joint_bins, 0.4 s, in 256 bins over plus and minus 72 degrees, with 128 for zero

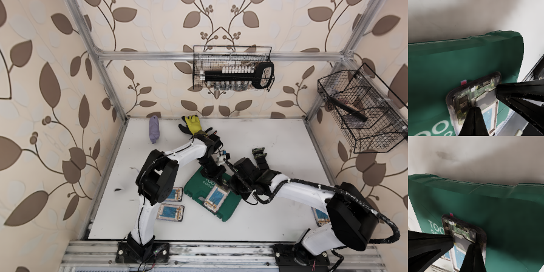R joints 43 87 48 -20 -5 82, 248 -46 75, 30 42 -85, -51 -68 -52, 0. L joints -37 120 92 -63 33 2, 267 0 77, -33 -44 -84, -51 -66 55, 0. Camera -135 62 899, 63 1 -77, 1 -100 -1

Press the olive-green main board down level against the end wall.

128 129 126 130 128 128 0 128 128 129 127 128 128 0
